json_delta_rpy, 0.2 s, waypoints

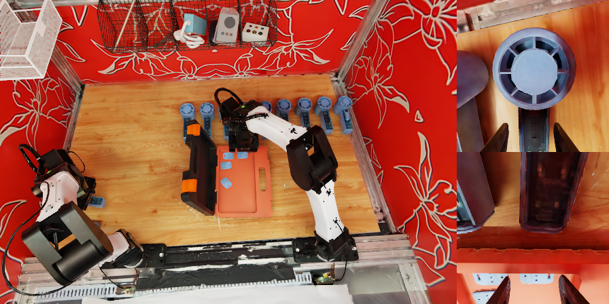R 350 -57 37, 3 1 -100, -2 -100 -1, 48. L 176 478 53, 4 30 -95, 98 -18 -1, 47. Camera -103 5 888, 47 -1 -88, -3 -100 0

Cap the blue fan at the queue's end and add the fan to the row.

{"right": {"position": {"x": -4.7, "y": -2.4, "z": -10.3}, "rotation": {"roll": -0.5, "pitch": 1.4, "yaw": -0.5}}, "left": {"position": {"x": 6.3, "y": 4.1, "z": -11.7}, "rotation": {"roll": 0.1, "pitch": -1.1, "yaw": -0.2}}}
